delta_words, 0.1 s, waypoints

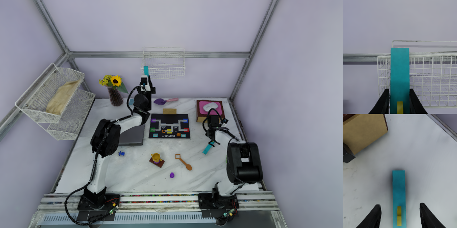R 293 823 487, 36 83 42, 76 0 -65, 53. L -141 547 717, -2 -40 92, 100 0 3, 24. Camera 881, 1 78 63, 100 -1 0

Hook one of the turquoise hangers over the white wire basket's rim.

R right 0 tipaway 0 open 1 L down 14 cw 1 close 24
